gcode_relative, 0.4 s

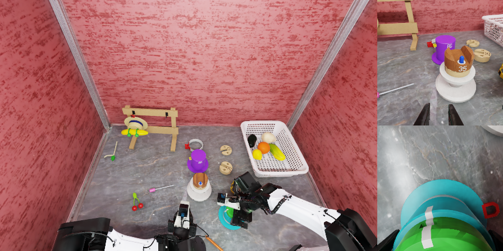R 201 -133 44, 7 32 -95, 97 -23 -1, 87. L 186 75 130, 97 -13 -21, -14 -99 -1, 17. Camera -97 72 888, 69 0 -72, 1 -100 2

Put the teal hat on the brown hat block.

T1 G91 G1 X-0.3 Y0.1 Z2.5 A-0.2 B-0.2 C0.0 S63.9
T2 G91 G1 X0.0 Y0.0 Z0.0 A0.0 B0.0 C0.0 S16.4
